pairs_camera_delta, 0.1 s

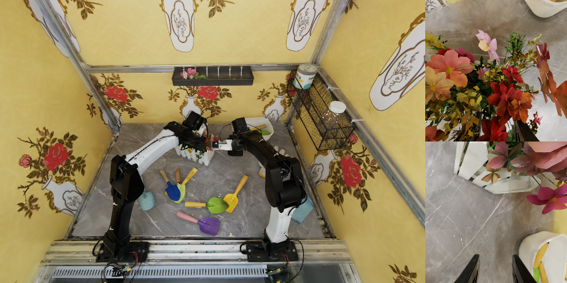R 89 38 931, -27 22 94, 0 -97 23, 39. L -64 13 905, 24 21 95, 89 33 -30, 35. Camera 862, -2 -64 -77

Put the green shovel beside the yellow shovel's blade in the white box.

R: position x=-40 y=+54 z=-47 rotation rx=-6.3 ry=-3.0 rz=+4.9 grip=-1 | L: position x=-92 y=-7 z=-8 rotation rx=-1.7 ry=-7.5 rz=-8.0 grip=+2
